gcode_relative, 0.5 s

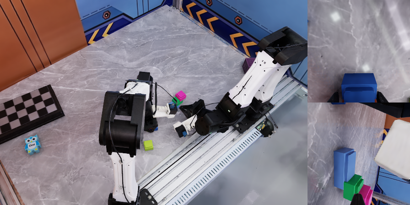R 176 -89 61, 91 13 -40, 39 7 92, 0. L 216 44 19, -8 -14 -99, -88 47 0, 44. Camera -190 347 892, 45 -36 -82, -63 -78 0

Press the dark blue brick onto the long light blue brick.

T1 G91 G1 X0.3 Y0.6 Z-0.1
T2 G91 G1 X0.0 Y0.4 Z-0.2 A0.0 B0.0 C0.0 S44.7
